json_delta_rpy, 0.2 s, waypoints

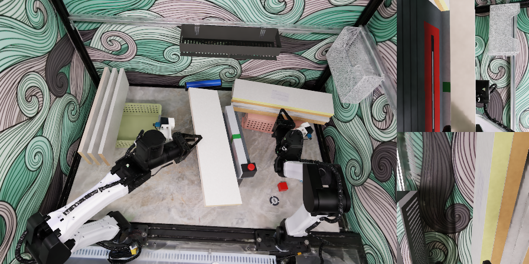R 463 -306 201, 100 -6 -1, -1 1 -100, 29. L 261 32 312, 57 -78 -25, 5 -27 96, 15. Camera -122 28 1000, 51 0 -86, 4 -100 2

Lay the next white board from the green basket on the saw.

{"right": {"position": {"x": 0.0, "y": 0.0, "z": -0.1}, "rotation": {"roll": 0.0, "pitch": 0.1, "yaw": 0.0}, "grip": 0.32}, "left": {"position": {"x": 8.6, "y": -19.3, "z": 2.7}, "rotation": {"roll": -4.3, "pitch": -3.9, "yaw": 0.9}, "grip": 0.00}}
